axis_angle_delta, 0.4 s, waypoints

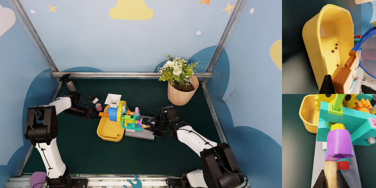R 283 -100 109, 29 72 -62, 95 -16 26, 21. L 372 194 75, 4 -81 -59, -27 -57 77, 0. Camera -117 -63 898, 63 0 -77, 0 -100 0

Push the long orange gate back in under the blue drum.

right position: 0.0 0.0 0.0; gripper: 0.0
left position: 0.2 -2.2 1.8; rotation: -0.17 -0.96 -0.23 4.3
